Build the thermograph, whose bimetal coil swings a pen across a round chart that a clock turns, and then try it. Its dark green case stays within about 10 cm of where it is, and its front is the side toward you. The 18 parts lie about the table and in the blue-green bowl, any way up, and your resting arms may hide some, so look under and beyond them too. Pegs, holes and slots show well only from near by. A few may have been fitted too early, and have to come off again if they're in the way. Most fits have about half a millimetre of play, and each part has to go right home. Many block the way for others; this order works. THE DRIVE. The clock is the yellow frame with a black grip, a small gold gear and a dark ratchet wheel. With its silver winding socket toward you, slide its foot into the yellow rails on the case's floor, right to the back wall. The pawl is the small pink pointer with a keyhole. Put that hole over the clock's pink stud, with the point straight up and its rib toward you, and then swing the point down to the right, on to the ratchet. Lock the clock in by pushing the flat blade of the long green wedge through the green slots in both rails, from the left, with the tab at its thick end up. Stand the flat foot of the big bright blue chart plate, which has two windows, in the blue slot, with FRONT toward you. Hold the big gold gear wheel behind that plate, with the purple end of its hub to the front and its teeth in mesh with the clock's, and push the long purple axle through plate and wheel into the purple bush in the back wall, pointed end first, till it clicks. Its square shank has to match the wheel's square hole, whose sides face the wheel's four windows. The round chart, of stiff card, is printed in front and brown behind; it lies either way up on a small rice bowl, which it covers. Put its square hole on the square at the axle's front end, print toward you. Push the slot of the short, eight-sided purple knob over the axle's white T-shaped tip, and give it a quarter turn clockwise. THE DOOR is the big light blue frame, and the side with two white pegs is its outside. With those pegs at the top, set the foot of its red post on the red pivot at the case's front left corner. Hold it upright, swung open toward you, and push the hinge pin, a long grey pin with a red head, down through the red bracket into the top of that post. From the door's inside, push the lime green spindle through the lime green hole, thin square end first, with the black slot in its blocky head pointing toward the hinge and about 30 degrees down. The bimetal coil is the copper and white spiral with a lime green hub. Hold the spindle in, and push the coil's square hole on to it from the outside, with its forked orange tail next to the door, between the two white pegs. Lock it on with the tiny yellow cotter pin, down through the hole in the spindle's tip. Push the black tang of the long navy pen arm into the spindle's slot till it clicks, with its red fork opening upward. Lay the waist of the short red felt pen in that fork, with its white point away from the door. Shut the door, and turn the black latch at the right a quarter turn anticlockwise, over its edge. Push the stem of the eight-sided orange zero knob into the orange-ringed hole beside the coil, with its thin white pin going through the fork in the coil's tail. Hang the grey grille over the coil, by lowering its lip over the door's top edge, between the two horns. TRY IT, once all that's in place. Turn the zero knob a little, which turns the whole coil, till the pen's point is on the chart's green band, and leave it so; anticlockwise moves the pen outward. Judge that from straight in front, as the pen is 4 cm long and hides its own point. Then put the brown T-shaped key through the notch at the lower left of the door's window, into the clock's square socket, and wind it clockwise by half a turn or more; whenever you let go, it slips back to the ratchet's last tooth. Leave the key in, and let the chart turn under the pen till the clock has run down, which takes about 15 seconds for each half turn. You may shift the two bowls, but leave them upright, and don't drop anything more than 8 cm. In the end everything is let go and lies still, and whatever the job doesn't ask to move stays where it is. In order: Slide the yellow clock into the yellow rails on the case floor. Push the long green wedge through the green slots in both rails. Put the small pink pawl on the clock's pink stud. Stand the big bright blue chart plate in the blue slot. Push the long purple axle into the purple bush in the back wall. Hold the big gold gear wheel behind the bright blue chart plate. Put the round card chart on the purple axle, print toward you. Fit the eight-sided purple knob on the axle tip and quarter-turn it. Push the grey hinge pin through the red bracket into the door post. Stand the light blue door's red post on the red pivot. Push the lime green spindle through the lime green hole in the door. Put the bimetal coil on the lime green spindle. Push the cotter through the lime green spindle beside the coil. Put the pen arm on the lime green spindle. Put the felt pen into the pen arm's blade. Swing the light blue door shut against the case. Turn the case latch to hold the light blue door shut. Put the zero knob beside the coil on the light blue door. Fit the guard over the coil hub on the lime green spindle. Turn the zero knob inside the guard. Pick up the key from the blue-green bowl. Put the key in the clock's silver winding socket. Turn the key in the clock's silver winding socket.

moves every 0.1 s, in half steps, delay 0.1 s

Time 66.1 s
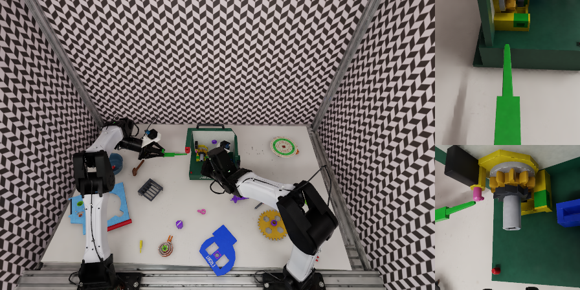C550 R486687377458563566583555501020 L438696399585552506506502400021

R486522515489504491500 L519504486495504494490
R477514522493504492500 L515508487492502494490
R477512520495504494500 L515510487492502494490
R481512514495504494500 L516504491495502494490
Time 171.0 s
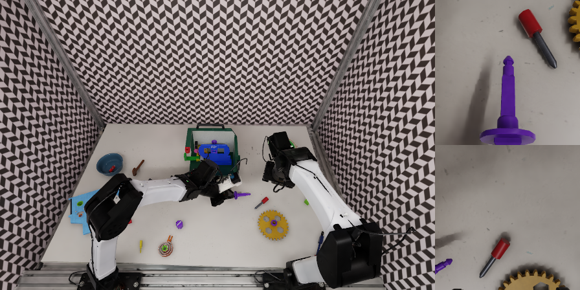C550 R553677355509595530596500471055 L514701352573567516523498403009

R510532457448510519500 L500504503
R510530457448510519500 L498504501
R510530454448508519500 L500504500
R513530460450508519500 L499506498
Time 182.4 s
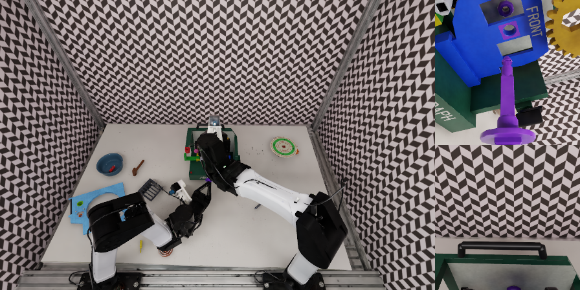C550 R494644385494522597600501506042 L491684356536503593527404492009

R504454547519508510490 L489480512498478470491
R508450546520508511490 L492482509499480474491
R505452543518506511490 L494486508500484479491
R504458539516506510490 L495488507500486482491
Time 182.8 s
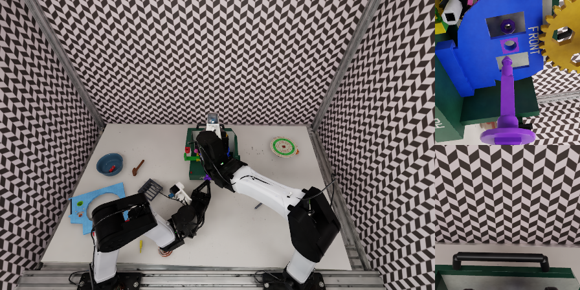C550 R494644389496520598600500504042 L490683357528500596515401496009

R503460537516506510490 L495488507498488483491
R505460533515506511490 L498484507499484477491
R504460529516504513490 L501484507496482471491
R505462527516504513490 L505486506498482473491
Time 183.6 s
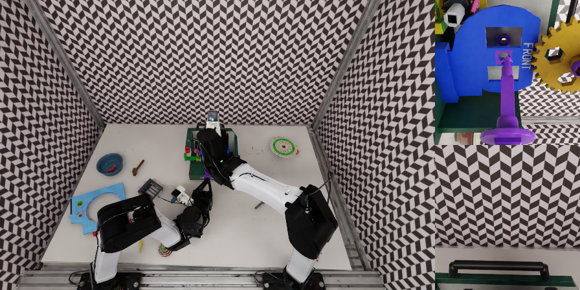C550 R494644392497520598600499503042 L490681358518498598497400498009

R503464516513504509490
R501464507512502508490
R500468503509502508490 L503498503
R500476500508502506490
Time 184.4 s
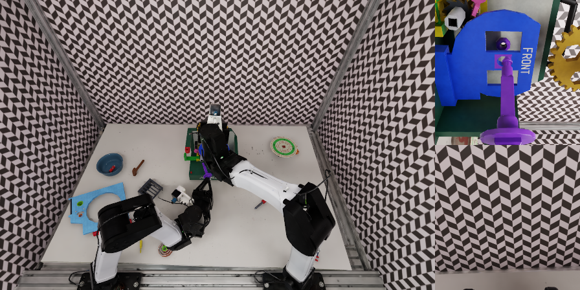C550 R494637395497511599600506502042 L490681358516498599495400498009

R502516496495500497490
R502516496495500497490
R502514496
R503510497
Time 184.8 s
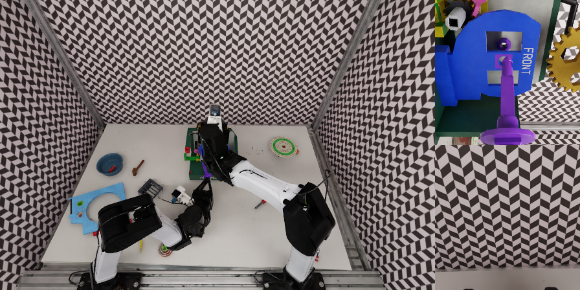C550 R494638395498512599600505502042 L490681358516498599496400499009

R503506497
hold
hold
R502496499
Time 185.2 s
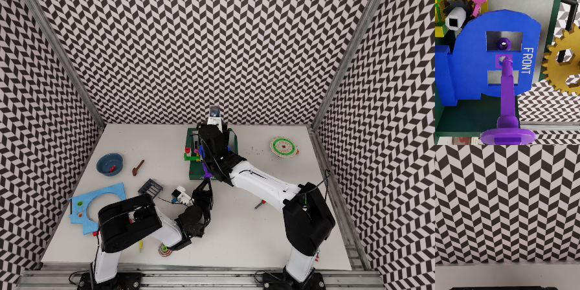C550 R495640395498514599600503501042 L490681358516498599496400499009

R502494499
R500494497
R499492498
R500492500
R502492499
R502492499
R499510508489500494490
R497530518477498486490
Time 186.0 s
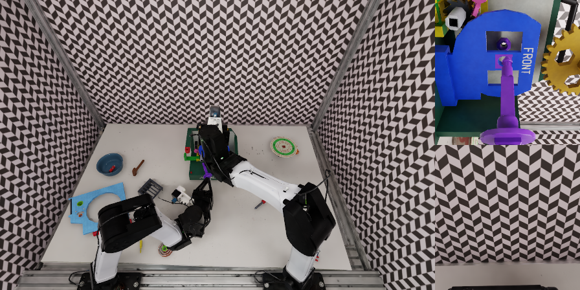C550 R495640395498514599600503501042 L490681358516498599496400499009

R494534526471498485490
R490540535468498488490
R488556535468498491490
R486568530468496491490
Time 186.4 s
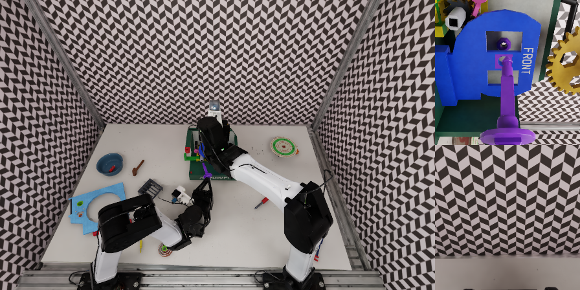C550 R495639397499523597600501501042 L490681358516498599496400499009

R487568525472496492490
R487560522478498496490
R489558518482498497490
R489568515483498496490
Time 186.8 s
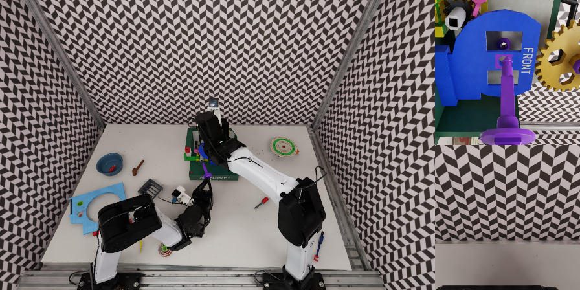C550 R495643400499531595600500501042 L490681358516498599496400499009

R489572512485496495490
R488578510485496495490
R488584510485496492490
R488590510484496490490
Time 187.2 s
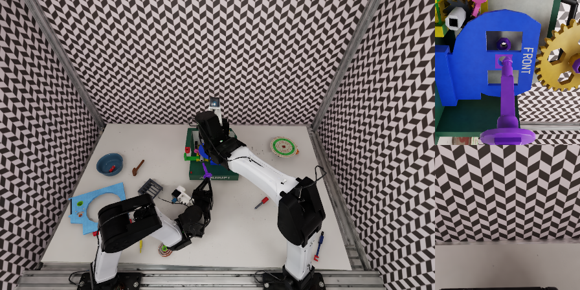C550 R495643400500531595600502500042 L490681358516498599496400499009

R489596509482496489490
R489602509481496487490
R490602506481496487490
R491582508484498490490
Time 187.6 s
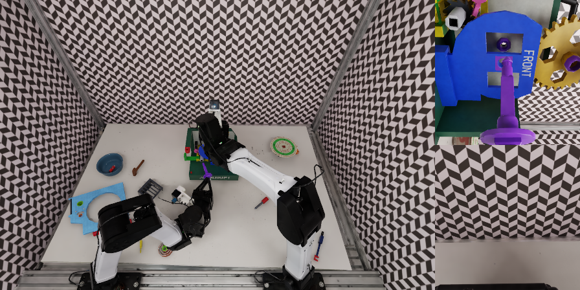C550 R495648401499533594600501501042 L490681358516498599496400499009

R492550507489498494490
R492542507490498495490
R492542507490498495490
R492542507490498495490
R492542507490498495490
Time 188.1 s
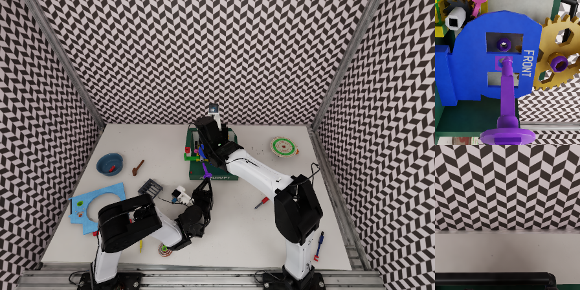C550 R494651401499535594600500501042 L490681358516498599496400499009

R493542504489498494490
R496540501491498492490
R497540497489498491490
R499538496491498492490
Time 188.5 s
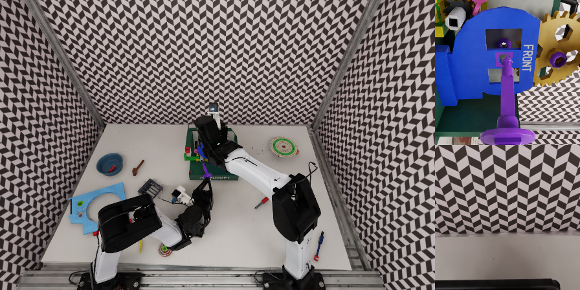C550 R494651402500534594600501500042 L490681358516498599496400499009

R499538496489498491490
R499520496495498494490
R499502498499500496490
R495464504513500502490
R492426512526500509490
R494434508535500507490
R498442501541502507490
R503448497536502505490
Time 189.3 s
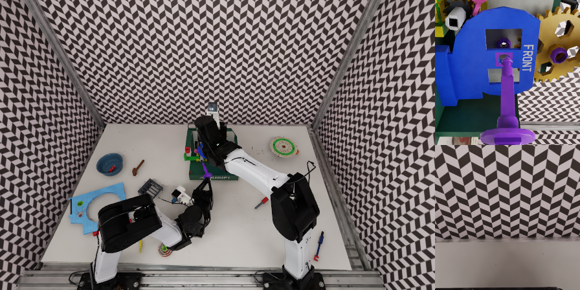C550 R493651403499530595600501501042 L490681358516498599496400499009

R508446493531504505490
R505430496529504509490
R505436493526504509490
R505444490524504506490
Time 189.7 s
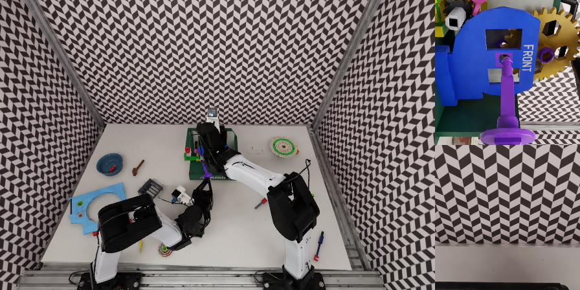C550 R493654404498525597600499502042 L490681358516498599496400499009

R506450489521504506490
R506448489521504506490
R505444490519504507490
R503438492519504507490
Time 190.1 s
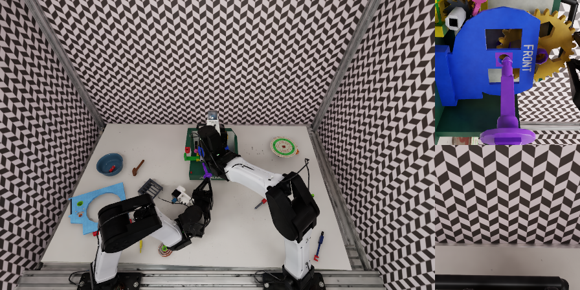C550 R494656403498523597600498502042 L490681358516498599496400499009

R503436492519504507490
R503436492519504507490
R503438492518504508490
R503440492517504507490
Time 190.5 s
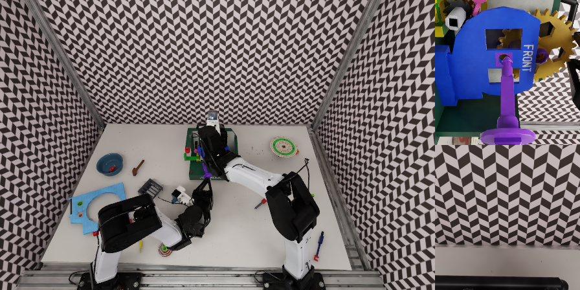C550 R494655403498522597600498502042 L490681358516498599496400499009

R503444492517504507490
R503450492514502507490
R505458493511502506490
R505472496507502505490
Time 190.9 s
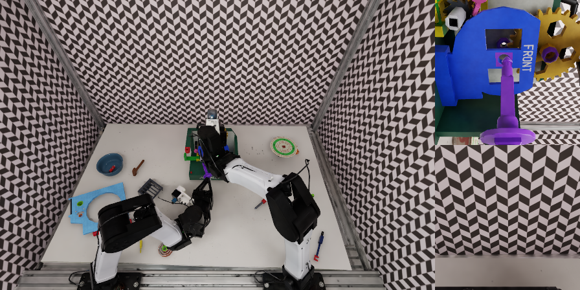C550 R494651403499517599600500501042 L490681358516498599496400499009

R502488499
hold
R497508500
R497508500
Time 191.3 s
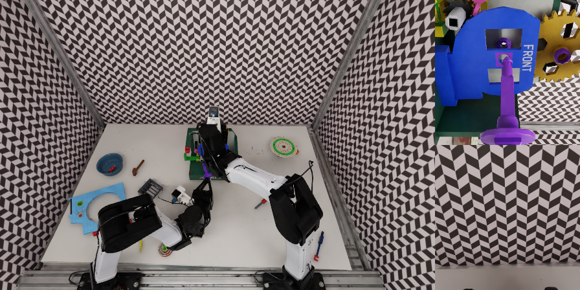C550 R494647402500514599600502500042 L490681358516498599496400499009

R498508501
R498508501
R498508501
R498508501
R498508501
R498506501
R498506501
R498504501
hold
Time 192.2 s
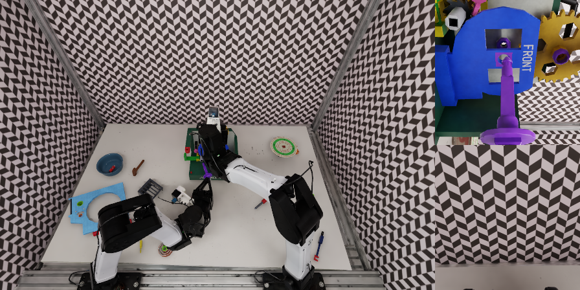C550 R494648402500514599600501500042 L490681358516498599496400499009

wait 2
L513504502498512507491
L525508505497524515491
L529510509497534521491
L527508513497538524491
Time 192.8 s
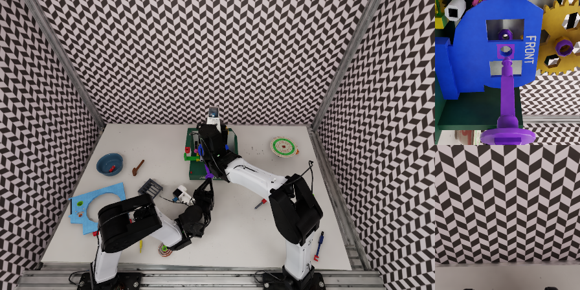C550 R494648402500514599600501500042 L492682358521499598498400499009

L518504521495538525491
L514496519496540522491
L507488523497536518491
L504488523497530515491
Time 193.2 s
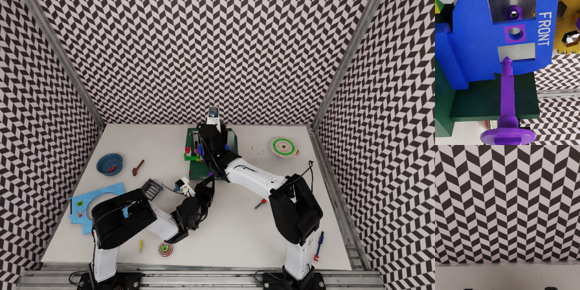C550 R494648402500514599600501500042 L494683363536504593509400501009

L503492513498522513491
L505490512499518508491
L503482513501514504491
L500476518503510503491
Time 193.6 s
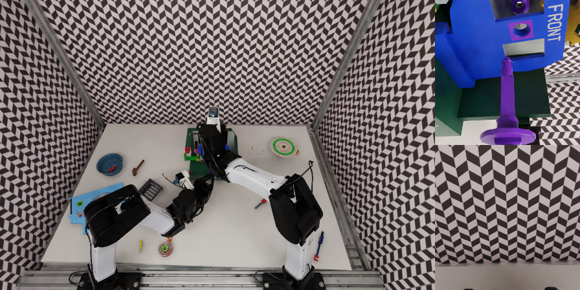C550 R494648402500514599600501500042 L494685366545509589515401502009

L499470517503506500491
L500468516504504499491
L499468517505502496491
L496470520505502496491
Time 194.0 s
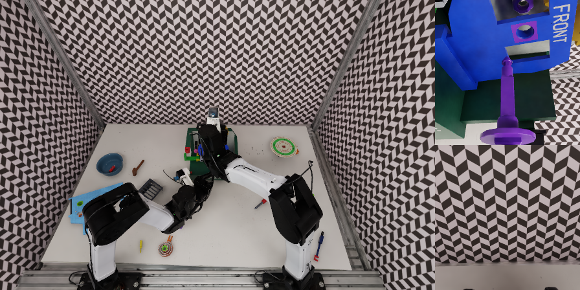C550 R494648402500515599600501500042 L494685368547510587517402502009

L493472522505500496491
L495476515
L498480510
L498482507
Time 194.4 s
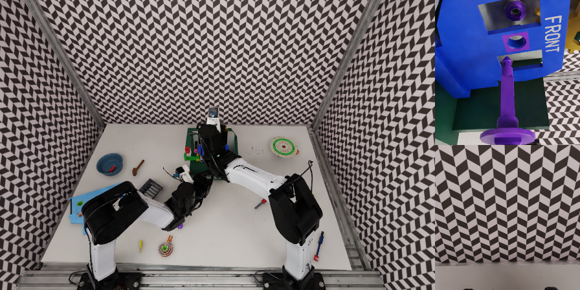C550 R494648402500515599600501500042 L494683370547509588516401501009

L497484505
L497484505
L497482505
L497482505
L498482504
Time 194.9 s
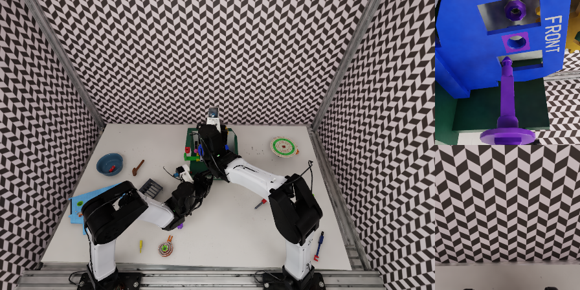C550 R494648402500515599600501500042 L494683371547509588516401501009

L498484501
L500486500
L500494500
hold
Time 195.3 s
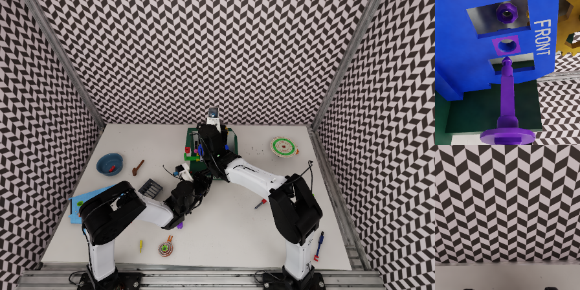C550 R494648402500515599600501500042 L494681371548508588516401500009

hold
hold
R502510499490500498490 L500502503
R502518496482500497490 L500502506
R502518496479500497490 L499504508
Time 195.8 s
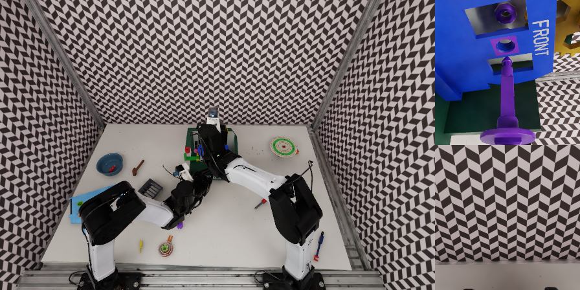C550 R494648402500516599600500500042 L494681371548508588515401500009

R503516497479500500490 L499506508
R503516497480500499490 L501510510
R504516499480500499490 L502512511
R505516496480500499490 L502514514
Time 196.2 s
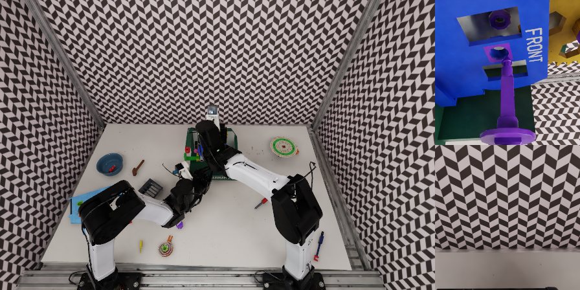C550 R493648402499524597600500501042 L494679373547506588514401499009

R505516496479500500490 L502520514
R506516498479502500490 L502524514497500505491
R507514499479502500490 L499524520497498505491
R510516499477502498490 L500526518497498505491
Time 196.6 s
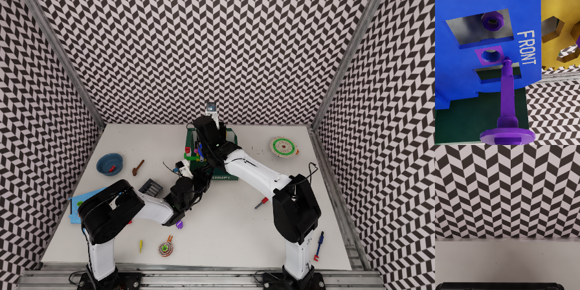C550 R493648402499532595600500501042 L494678374548505587514401498009

R510518494477502498490 L502526517497496505491
R509518492477500498490 L502526517497496505491
R509520489478500496490 L504526517495496504491
R508514493480502496490 L504528517495496504491
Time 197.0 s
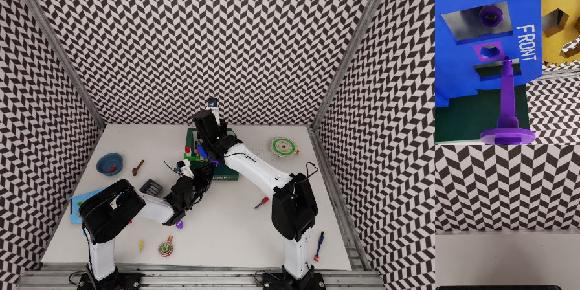C550 R493648403499538592600501501042 L495678374550505587514401498009

R507510496485502497490 L504528517495496504491
R507506496487502498490 L503528516495496504491
R507506496492502499490 L500526516495494504491
R506506495493502498490 L497528515495494504491
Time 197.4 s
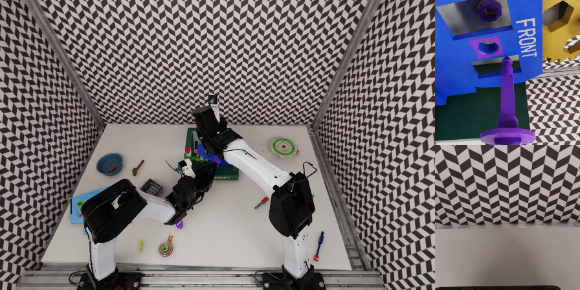C550 R493648403499543590600501500042 L497678374550505586514401498009

R506508495 L492532509494494505491
R506508498 L490534504494494505491
R506506498 L489534502494494505491
R506506498 L484530500494494505491
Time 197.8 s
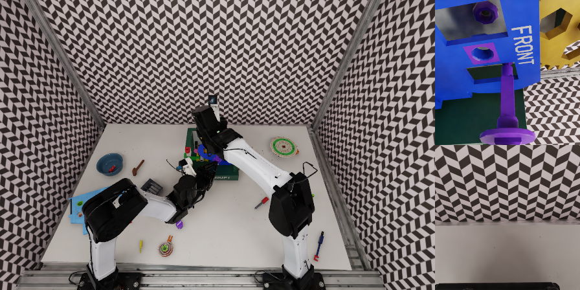C550 R493648403500544590600500500042 L497678375550505586514401497009

R504504499 L483526499495496504491
R504504499 L483526499495494504491
R503502500 L483528499494494505491
R503504500 L483526499495494504491
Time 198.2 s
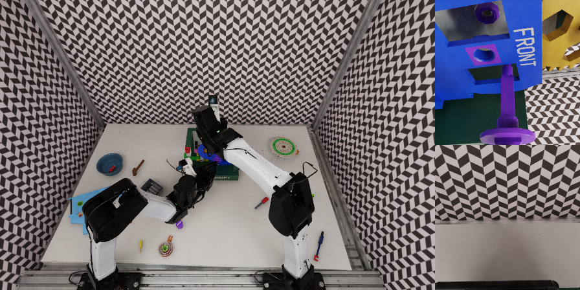C550 R494648403500545589600501500042 L497678375550505586514401497009

L483526499495496504491
L485526497495496504491
L486526499495496504491
L486524499494494505491
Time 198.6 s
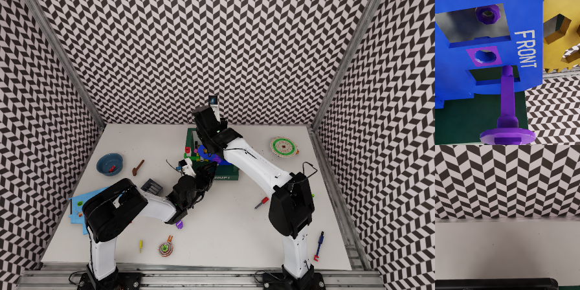C550 R494648403500546589600500500042 L497678375550504586514401497009

L487524500494494505491
L487524500494494505492
L496522501492494507492
L506522500491492508492
L517512501494492505492
L528502502495494504492
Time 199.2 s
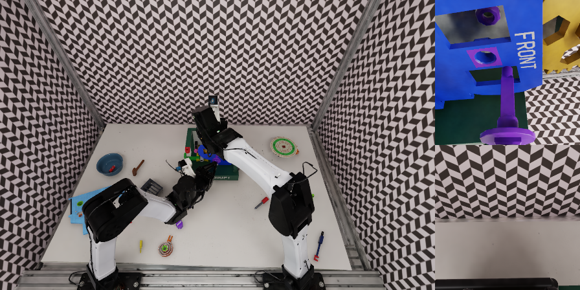C550 R494648403500546589600500500042 L497678375549504587514401497009

L528506502
L528512502
L527516501
L528522499497506500492
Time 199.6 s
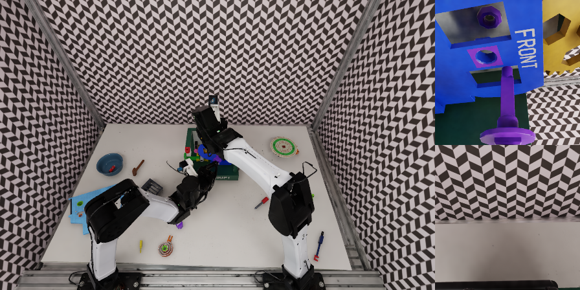C550 R494648403500545589600500499042 L498678375545505589515401498009

L527520498497506500492
L526524496497506503492
L526528496494506505491
L526530496494508505492
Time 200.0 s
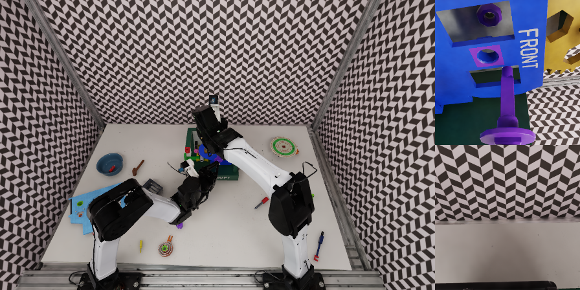C550 R494648403501545589600500499042 L498679376545504589513401497009

L526530496492508507491
L524530495492508507492
L524530495492508507492
L524530495492508507492
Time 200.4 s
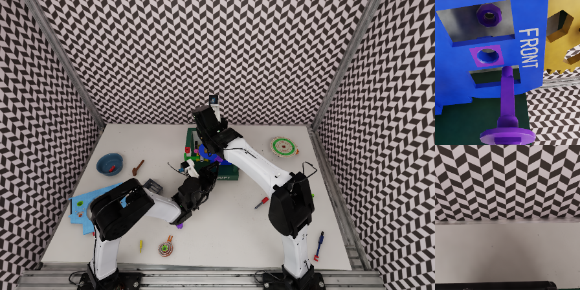C550 R494648403501545589600500499042 L498679376545503589513401497009

L524530495492508507491
L524530495492508507492
L520528496492508507492
L519528494491508508491
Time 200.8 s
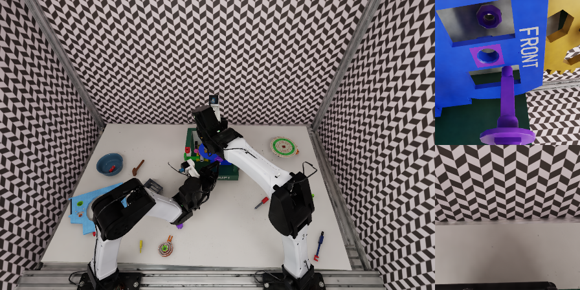C550 R494648403501545589600501499042 L499679376544502590513401497009

L516528494491508508492
L518528493491508508492
L516528494492508507492
L516528494492508507492
L516528494491508508492
L521518490494510505492
L524510488497512503491
L525504486498512501492
L527498485502514499491
L527498485502514499491
L527498485500514500491
L527498485500514500491
L527498485500514500491
L527498485500514500491
L525498486500514500491
L525498486500512500491
L525498486500512500492
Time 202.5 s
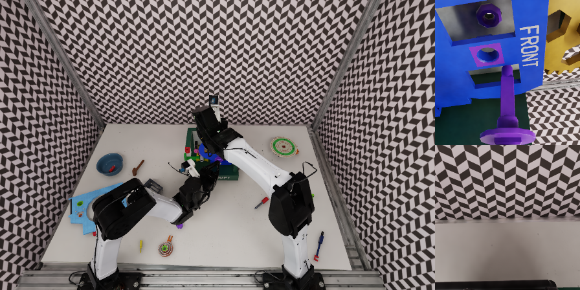C550 R494649403501545589600500499042 L499679376544502590513401496009

L524498488500512500492
R500494500 L519500489500510500491
R500494500 L516500488500510500491
R500494500 L516500488500510500491
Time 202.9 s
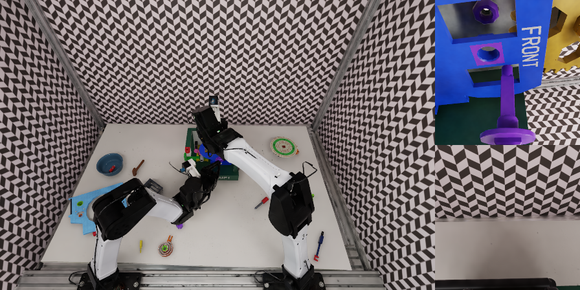C550 R494649403501546589600500499042 L500679376545502589512401496009

R498494501 L515502490500508500491
R498494501 L515500490500508500492
R500494500 L515500490500508500491
R500494500 L515500490500508500491
R500494500 L515502490500508500491
R500494500 L515500490500508500491
R501494502 L515500490500508500491
R501494502 L513500491500508500491
R501494502 L513500491500508500491
R501494502 L513502491500508500491
R501494502 L513500491500508500491
R501494502 L513500491500508500491
R501494502 L513500491500508500491
R501494502 L513500491500508500492
R501494502 L513500491500506500491
R501496502 L516510488496508498491
R501496502 L518518487495510497491
R501496502 L519524486495510497491
L521528484493510495491
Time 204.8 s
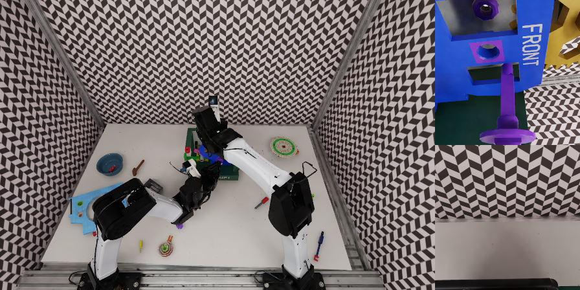C550 R494649403500546589600500499042 L502680375548503588512401497009

L506522492495502494491
L475492517501486489491
L459472533503476476491
L453468538505472466491
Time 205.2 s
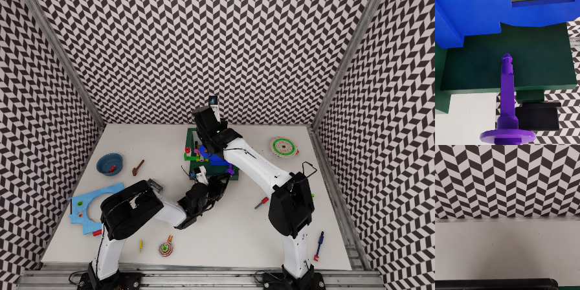C550 R494649403500546589600500499042 L510688368561511579515401502009

L452464539505470464491
L452456539508470461491
L450444540512470477491
L447442540515470490491
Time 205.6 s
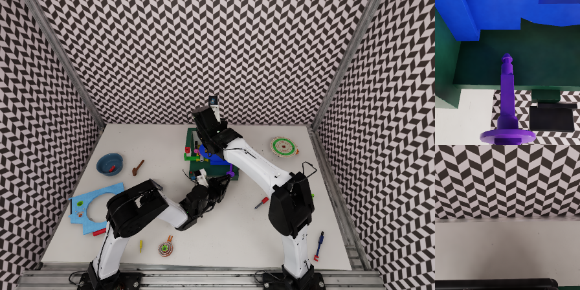C550 R494649403500546589600500499042 L511691368562510578508400506009

L446444539515472508491
L448444537518474521491
L446436539519474526491
L446432539521474524491
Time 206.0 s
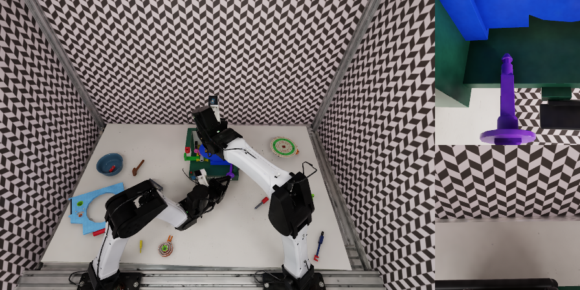C550 R494649403500546589600500499042 L511693367562515577517402506009

L447436540518472506491
L450440543517470486491
L451440545514470480491
L451440545514470480491
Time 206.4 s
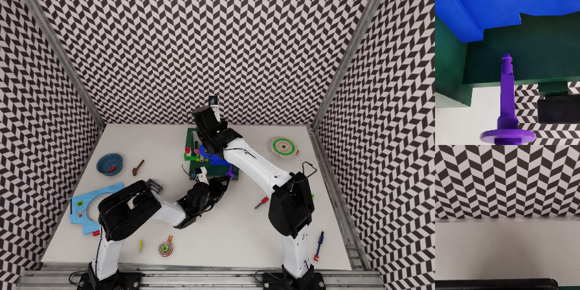C550 R494649403500546589600500499042 L510691367562518577525403503009

L450444543516468481491
L450442543514468483491
L449444545514468483491
L452450542514470485491
